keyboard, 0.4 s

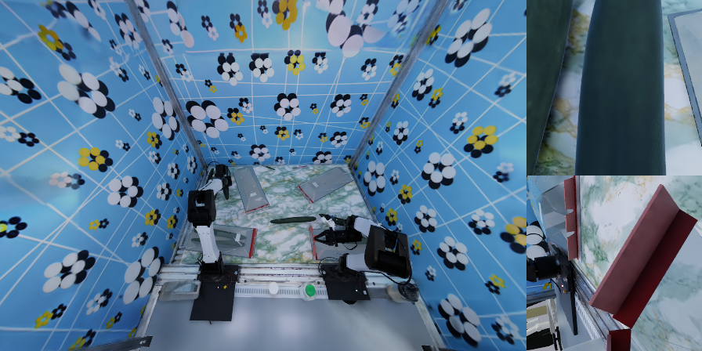R 241 827 273, -90 43 6, 43 90 -1, 1. L -296 845 670, -13 78 61, 98 1 20, 36. Camera 915, -3 76 65, 100 4 0

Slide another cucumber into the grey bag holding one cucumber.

R> x1 L> a1 f1 x3
